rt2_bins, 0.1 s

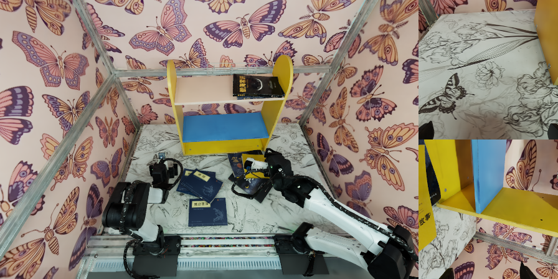R 313 -190 237, 92 -6 -38, 38 3 92, 52. L 374 318 79, 90 16 -40, 13 -99 -11, 94. Camera -126 66 883, 64 1 -77, -1 -100 -2

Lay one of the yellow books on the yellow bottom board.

0 123 125 117 129 130 129 103 128 128 128 128 128 128 0
